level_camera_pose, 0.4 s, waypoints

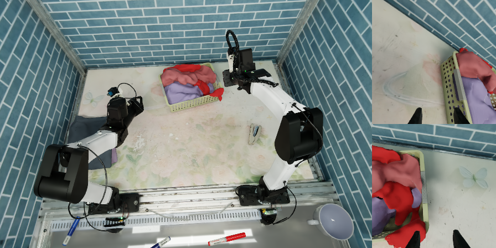R 186 680 592, -11 71 69, 98 -6 21, 35. L -229 725 494, 16 42 90, 79 -60 14, 34. Camera 868, -1 89 46, 100 1 0
R547670398489571569598494521035 L443681373516542590579440514034

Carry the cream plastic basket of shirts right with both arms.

R539676403491582556595490529034 L457684382530542586557420519034
